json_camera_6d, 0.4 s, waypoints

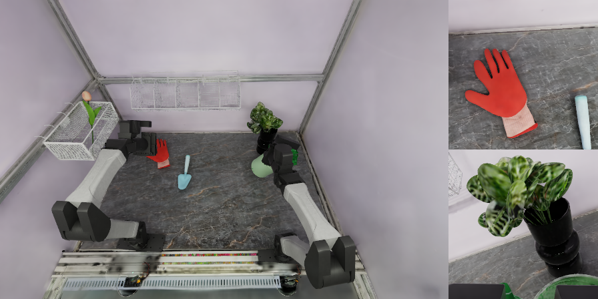R 191 22 848, -1 -51 86, 93 31 19, 7. L -347 13 866, 3 -10 99, 100 5 -3, 48. Camera 875, -1 -64 -77
{"right": {"position": [0.191, 0.022, 0.848], "rotation": [0.359, -0.805, -0.471, 0.933, 0.306, 0.189], "gripper": 0.007}, "left": {"position": [-0.347, 0.013, 0.866], "rotation": [0.044, -0.994, -0.097, 0.998, 0.047, -0.029], "gripper": 0.048}}

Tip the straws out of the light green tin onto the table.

{"right": {"position": [0.250, 0.005, 0.839], "rotation": [0.522, -0.598, -0.609, 0.827, 0.528, 0.190], "gripper": 0.000}, "left": {"position": [-0.347, 0.013, 0.866], "rotation": [0.044, -0.994, -0.096, 0.998, 0.047, -0.029], "gripper": 0.049}}
